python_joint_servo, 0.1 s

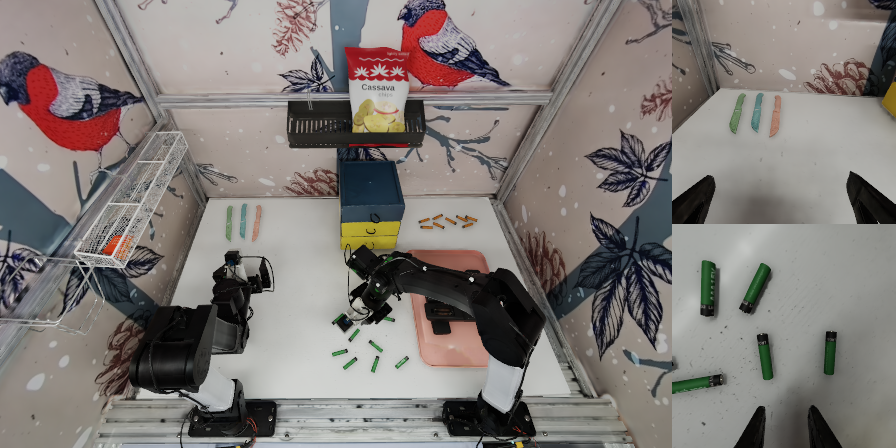R joints 46 107 75 -48 -15 -87, 232 -7 60, -9 30 -95, 74 66 14, 32. L joints 2 89 13 67 -2 -2, 371 318 120, 98 6 -18, 7 -100 2, 95. Camera -116 53 880, 64 1 -77, 0 -100 -1
right.servo_j([0.802, 1.867, 1.303, -0.845, -0.257, -1.512])
right.gripper.move(0.032)
left.servo_j([0.031, 1.554, 0.222, 1.168, -0.030, -0.037])
left.gripper.move(0.095)

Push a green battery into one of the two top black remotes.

right.servo_j([0.827, 1.921, 1.361, -0.954, -0.241, -1.579])
right.gripper.move(0.031)
